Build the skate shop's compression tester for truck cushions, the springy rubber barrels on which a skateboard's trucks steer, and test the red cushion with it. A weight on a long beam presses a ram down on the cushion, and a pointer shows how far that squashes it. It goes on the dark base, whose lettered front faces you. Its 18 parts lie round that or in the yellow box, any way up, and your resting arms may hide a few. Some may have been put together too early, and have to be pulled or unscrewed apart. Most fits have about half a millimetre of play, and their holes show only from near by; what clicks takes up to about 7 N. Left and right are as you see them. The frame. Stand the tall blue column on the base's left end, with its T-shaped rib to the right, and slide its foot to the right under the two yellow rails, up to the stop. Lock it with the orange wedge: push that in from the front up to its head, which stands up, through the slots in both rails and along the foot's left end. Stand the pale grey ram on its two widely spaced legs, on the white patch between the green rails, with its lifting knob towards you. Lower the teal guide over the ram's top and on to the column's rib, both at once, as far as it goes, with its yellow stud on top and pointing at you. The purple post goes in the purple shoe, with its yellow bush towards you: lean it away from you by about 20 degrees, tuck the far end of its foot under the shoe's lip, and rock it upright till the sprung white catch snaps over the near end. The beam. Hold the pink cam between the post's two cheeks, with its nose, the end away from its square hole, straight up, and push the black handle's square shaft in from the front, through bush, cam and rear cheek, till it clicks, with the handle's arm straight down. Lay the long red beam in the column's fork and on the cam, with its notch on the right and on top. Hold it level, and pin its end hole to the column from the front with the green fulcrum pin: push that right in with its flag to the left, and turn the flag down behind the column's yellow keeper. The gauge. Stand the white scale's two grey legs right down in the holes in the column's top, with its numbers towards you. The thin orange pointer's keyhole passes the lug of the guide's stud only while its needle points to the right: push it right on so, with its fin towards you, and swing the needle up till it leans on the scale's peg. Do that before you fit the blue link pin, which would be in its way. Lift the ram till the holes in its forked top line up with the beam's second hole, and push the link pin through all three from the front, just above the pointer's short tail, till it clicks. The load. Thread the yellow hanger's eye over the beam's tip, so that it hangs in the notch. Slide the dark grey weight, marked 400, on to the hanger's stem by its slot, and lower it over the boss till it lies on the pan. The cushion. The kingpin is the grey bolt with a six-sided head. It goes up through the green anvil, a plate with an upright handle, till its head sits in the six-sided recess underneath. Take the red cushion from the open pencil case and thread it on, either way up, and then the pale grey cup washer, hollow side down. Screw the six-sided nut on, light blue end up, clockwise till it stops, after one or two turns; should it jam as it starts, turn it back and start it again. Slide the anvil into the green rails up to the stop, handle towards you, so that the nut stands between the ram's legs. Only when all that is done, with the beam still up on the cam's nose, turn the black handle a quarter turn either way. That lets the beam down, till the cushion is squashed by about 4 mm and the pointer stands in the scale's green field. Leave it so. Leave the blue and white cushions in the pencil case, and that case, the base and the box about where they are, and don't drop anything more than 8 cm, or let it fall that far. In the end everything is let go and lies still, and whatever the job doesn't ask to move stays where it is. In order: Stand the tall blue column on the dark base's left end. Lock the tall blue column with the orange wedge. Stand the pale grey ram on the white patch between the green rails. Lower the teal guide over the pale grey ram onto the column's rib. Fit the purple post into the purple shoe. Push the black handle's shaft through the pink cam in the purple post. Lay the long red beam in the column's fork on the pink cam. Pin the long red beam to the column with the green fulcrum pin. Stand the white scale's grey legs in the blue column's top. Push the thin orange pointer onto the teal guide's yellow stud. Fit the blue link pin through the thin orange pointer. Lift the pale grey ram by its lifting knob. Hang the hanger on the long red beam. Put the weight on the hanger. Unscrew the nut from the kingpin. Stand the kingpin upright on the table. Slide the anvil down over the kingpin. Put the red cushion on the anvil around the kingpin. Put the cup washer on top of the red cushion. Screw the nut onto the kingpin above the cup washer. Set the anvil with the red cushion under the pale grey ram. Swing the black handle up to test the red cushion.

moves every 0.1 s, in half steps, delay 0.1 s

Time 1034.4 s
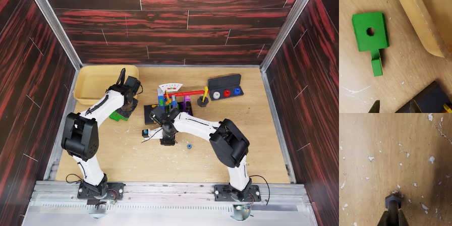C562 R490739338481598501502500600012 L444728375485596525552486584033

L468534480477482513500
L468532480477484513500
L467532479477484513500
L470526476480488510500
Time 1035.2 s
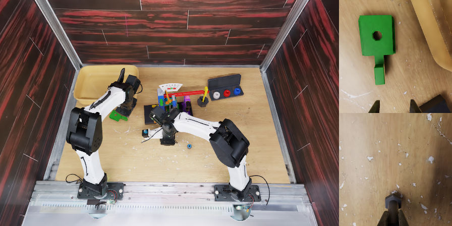C562 R490739338481598501502499600012 L442732377482597518544492589033

L477518475484496509500
L481516477487496509500
L487510482490498507500
L491504490494498505500
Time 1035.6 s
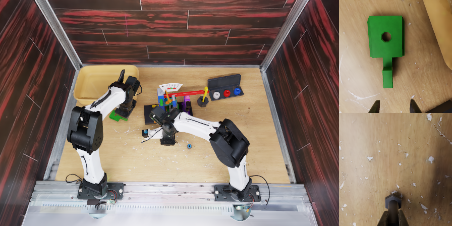C562 R490739338481598501502499600012 L440733375480597513543497590033

L493500495
hold
hold
hold
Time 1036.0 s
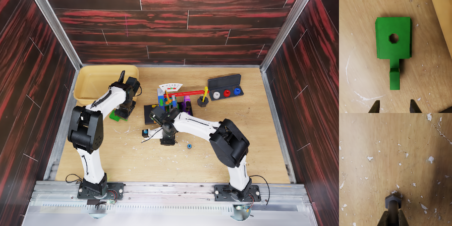C562 R490739338481598501502499600012 L439734373477597510542501591033

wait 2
R500504500
R500510500499500501490
R500516500500502503490
R500520500
R497514500
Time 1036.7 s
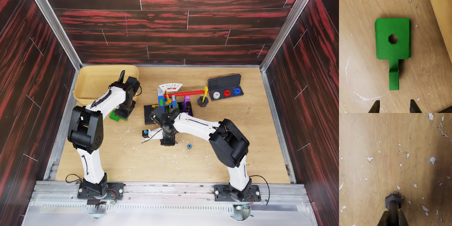C562 R490740338481598501502499600012 L439734373477597510542500591033

R496506501
R500500500
hold
R500498500
R501496499
R501494499
R500492500
R500492500
R499496501
R496500501
R496500501501500501514
R497502500501500501513
R499502501500500500511
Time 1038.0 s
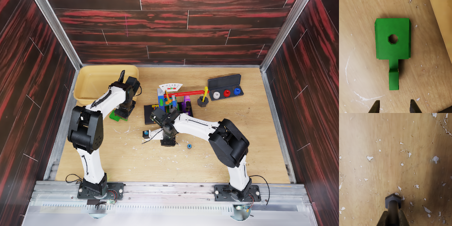C562 R490741338481598501502499600018 L439734373477597510542500591033

hold
hold
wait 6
L496520501
L493536504
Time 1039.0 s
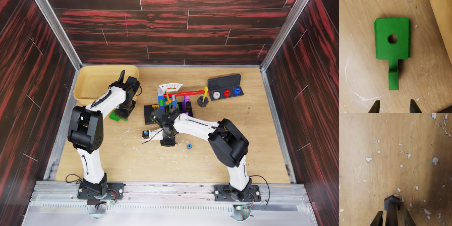C562 R490742338481598501502499600024 L439734374477597511542500591033

L489548502
L490542495
L490536495
L494530497
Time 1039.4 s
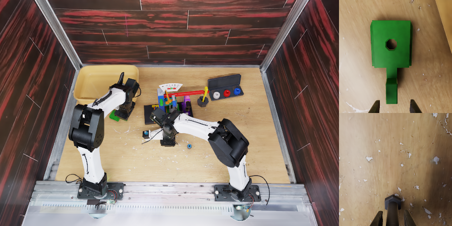C562 R490742338481598501502499600024 L438739375477597511541499591033

L493532495
L493532493
L493530493
L493528493
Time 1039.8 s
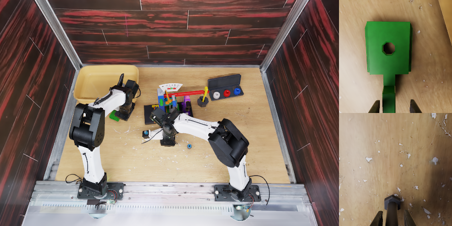C562 R490742338481598501502499600024 L437742376477597512540498591033

L492528491
L493526490
L495520488
L496514490
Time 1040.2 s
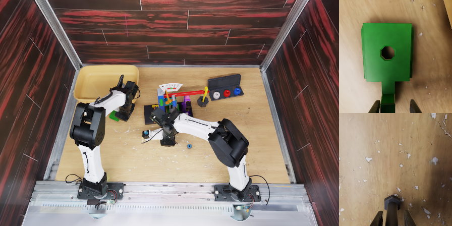C562 R490742338481598501502499600024 L437744376478597512540498591033

L496512487
L495512486496504501500
L496510487
L499504493
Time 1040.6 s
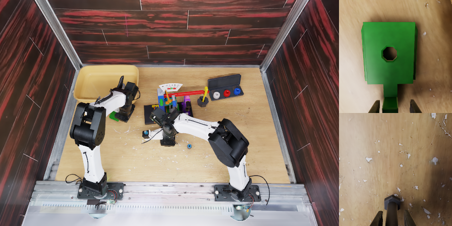C562 R490742338481598501502499600024 L436746375477597511541499591033

hold
hold
hold
L500498500500500500467
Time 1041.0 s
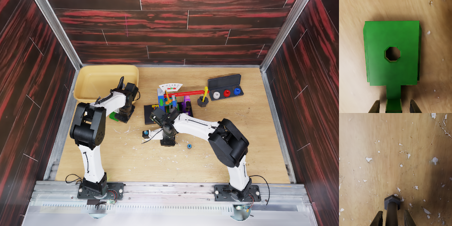C562 R490742338481598501502499600024 L436746375477597511542500591033

L500498500500500500467
L500498500500500500486
L500498500500500500487
L500498500500500500487
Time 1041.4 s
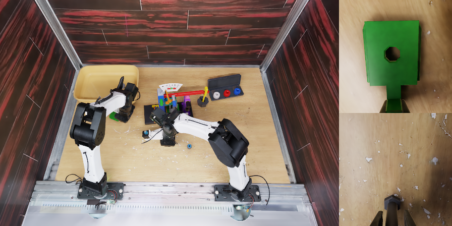C562 R490742338481598501502499600024 L436746375477597511542500591014

L500498500500500500487
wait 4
R500472500500500500532
R500446500500500500532
R501424499500500500517
R506414495
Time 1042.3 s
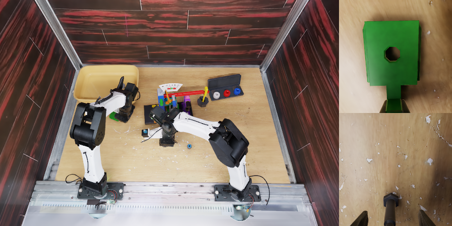C562 R489738339481598501502499600055 L436746375477597511542500591014

R527408500500504500500
R542402507501510501500
R553400516503514503500
R545422513503510503500
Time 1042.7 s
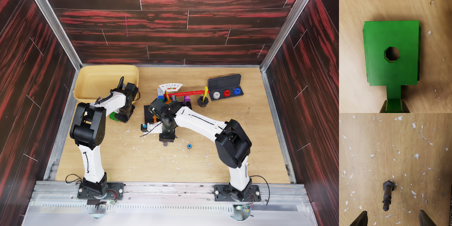C562 R490729340481598501504499600056 L436746374477597511542500591014

R554414518503512506500 L501472501
R566402524503516506500 L500444500
R581380537504522507500 L515422489501508499490
R589368543508524509500 L531404480504516499490
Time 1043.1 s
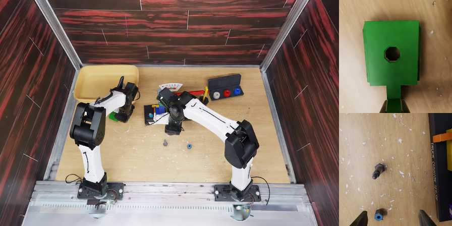C562 R499715346479598504514498599056 L436744374476597509542502591014

R582386530505520509500 L547412462504526499490
R577410519503518506500 L559426451501534499490
R570428511500516506500 L560442447500536500490
R551448502500510503500 L540464458500526500490
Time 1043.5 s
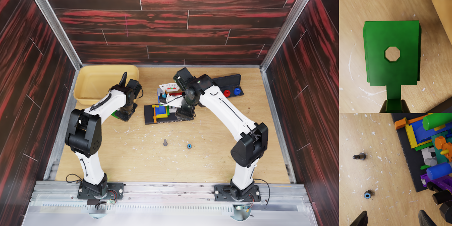C562 R509700355476596512527495596056 L441733370478597513551500586014

R551450508501510504500 L537472455497526500490
R556448514503512506500 L540474452497528500490
R566442524504516507500 L549468447500532500490
R553456519503514506500 L543472458501526499490
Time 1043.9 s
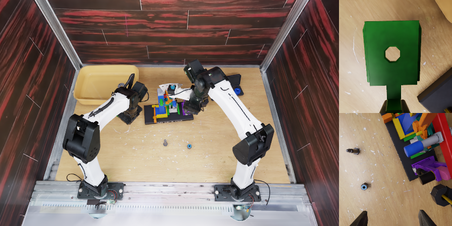C562 R519692360475596514536495593056 L449727363480597516564501576014

R553470519503512506500 L541474456501526499490
R556482522500514506500 L543476455500528500490
R565480532501518507500 L549476447500532500490
R551482529503514506500 L540478458500526500490
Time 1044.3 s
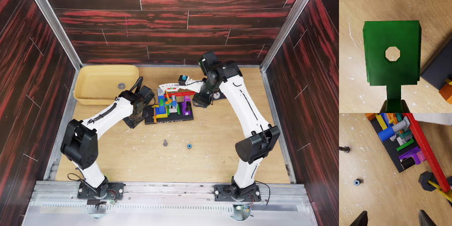C562 R527688364474595518543495590056 L455724357483597518573500568014

R550494530503514506500 L538480459501526499490
R552504533503514506500 L541484456501528499490
R563508542504518507500 L549482450501532499490
R551506535503514506500 L541484459501526499490
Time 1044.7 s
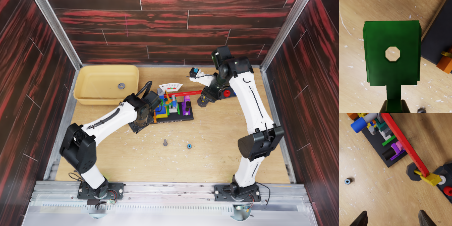C562 R537686369474594522553495585056 L461721351485597520582501557014

R548516537504514507500 L540486461501526499490
R546524542505514509500 L541488459501528499490
R555532550507518507500 L550488451501532499490
R546526542505514506500 L541488459503526497490
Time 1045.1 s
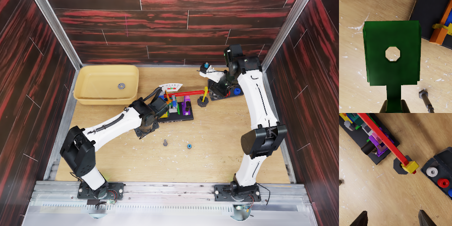C562 R546687375473593525561496579056 L468720344488597522590502544014

R542532543507514507500 L540490461502526496490
R541540544507514507500 L543492461502528496490
R549550547507516507500 L552494453502532496490
R539536543508514506500 L543496461502526496490
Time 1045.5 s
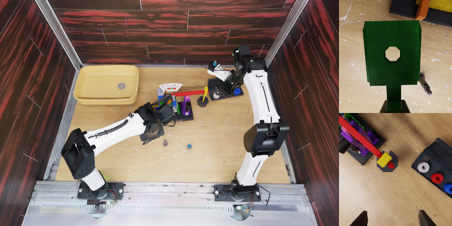C562 R556694381474592529569497572056 L476719337491597523596502528014

R538540544508514506500 L544498462502526496490
R536546545508514506500 L548502461502526496490
R545558549507516507500 L559506454503532494490
R538548541505514506500 L550506462502526496490
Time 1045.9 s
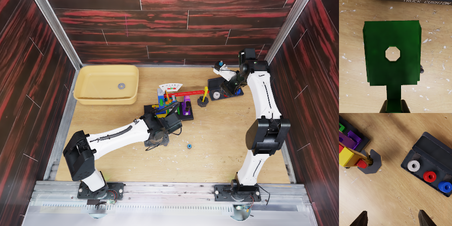C562 R563700387475591533574496567056 L482719330494597524599502514014

R538550541507514507500 L541512473502520496490
R534550542508514506500 L535518482503516497490
R539562545508516509500 L536524480501516499490
R532552538505514506500 L530524483501514499490
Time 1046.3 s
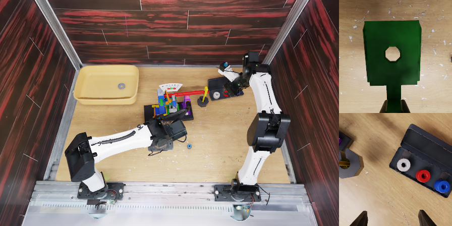C562 R568707391475590536578497562056 L486720326498597525600501504014

R532554538507514505500 L522526491501508499490
R532554541508514506500 L514526498
R535562544508514506500 L513528499
R533554535507512505500 L513524499
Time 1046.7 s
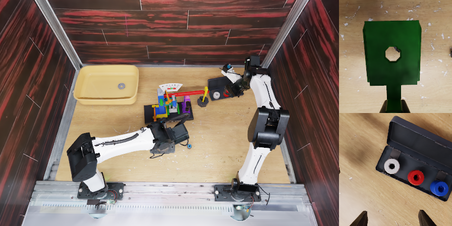C562 R575717397476589539583498556056 L488722324499597525600501500014

R527550529507512505500 L516524499
R520538528507510505500 L516522499
R517534528507508505500 L513522499
R519534523506508503500 L511520498
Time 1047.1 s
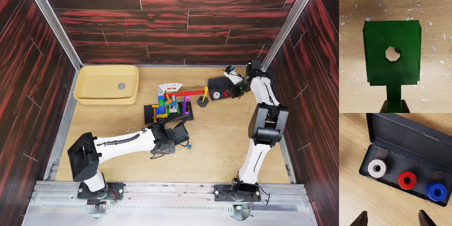C562 R578724401477588541585499552056 L489724324499597525600501500014

R516530518504508504500 L511518498
R512524513504506504500 L513516499
R511522512503506503500 L513516499
R509524510503504503500 L511516498
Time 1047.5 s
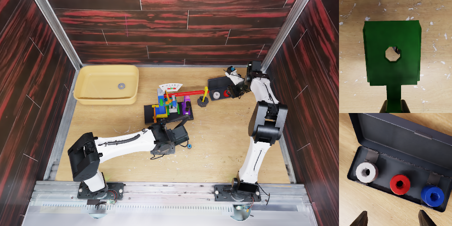C562 R581729404477587543587499549056 L489726324499597525600501500014

R510524507 L510516499
R510524507501506504500 L509516498
R510520505 L510514499
R506516503 L511512498
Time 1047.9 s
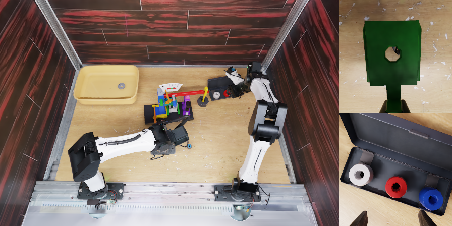C562 R582731405477587544588499548056 L489726324499597525600501499014

R503512500 L511512498
R501510499 L510512499
R501510499 L509510498
R501510499 L506504497
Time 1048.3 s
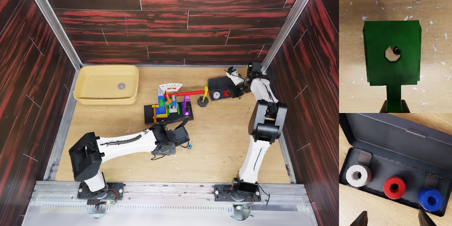C562 R582731406477587544588499547056 L489727324499597525600501499014

R501508499 L504500499
R503504500
hold
hold
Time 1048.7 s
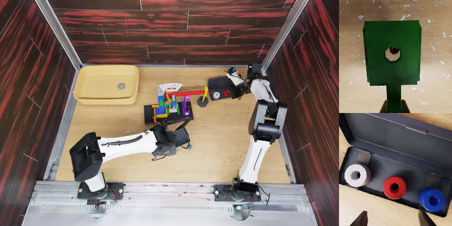C562 R583733405477587544589500547056 L490728323500597525600500498014

hold
hold
L500506503500502500507
L500512503500504500500
L500514503
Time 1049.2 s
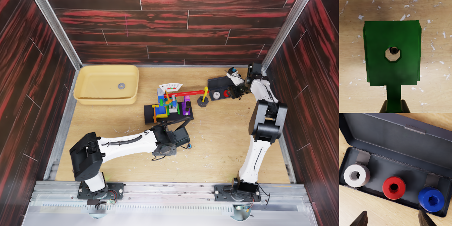C562 R583733405477587544589500546056 L490728323500597525600500498014

L500518503
L501518501
L501516501
L501516501
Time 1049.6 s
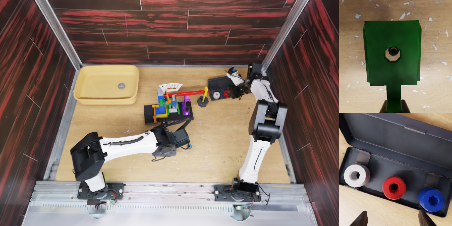C562 R583733405477587544589500546056 L490731323500597525600501497014

L503516503
L500516503
L500518503
L500518503
